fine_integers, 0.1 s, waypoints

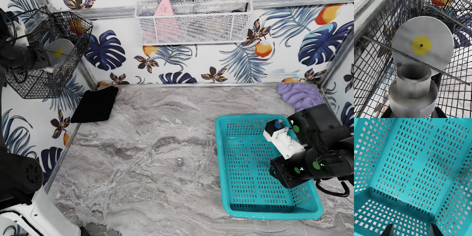R 227 -210 189, 30 15 -94, 43 -90 0, 36. L 478 491 374, 75 31 -58, 38 -93 0, 37. Camera 0 -4 692, 61 12 -78, 8 -99 -9
22709,-21027,18873,-29447,-6726,-5080,3628,47837,49092,37368,-25989,-5137,-13332,3735

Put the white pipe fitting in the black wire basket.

22727,-21035,18844,-29456,-6812,-5134,3658,48114,49247,38465,-25667,-5014,-13959,0
